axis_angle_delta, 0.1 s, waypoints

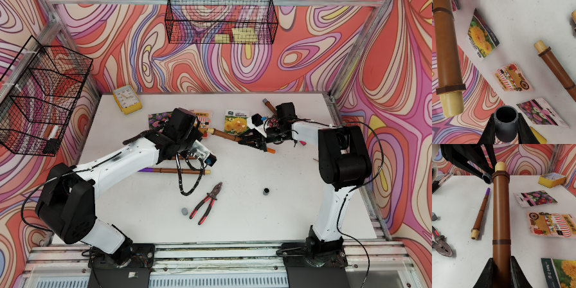R 375 -86 126, 1 96 -29, 100 -1 1, 19. L 356 77 163, 62 -29 -72, -48 59 -65, 21. Camera -144 14 854, 57 -1 -82, -1 -100 1

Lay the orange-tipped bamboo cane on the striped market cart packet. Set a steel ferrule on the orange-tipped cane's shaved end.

right position: 0.0 0.0 0.0; rotation: 0.71 -0.09 0.70 0.3; gripper: 0.0
left position: 2.1 0.0 3.8; rotation: -0.64 -0.69 0.34 11.9; gripper: 0.0
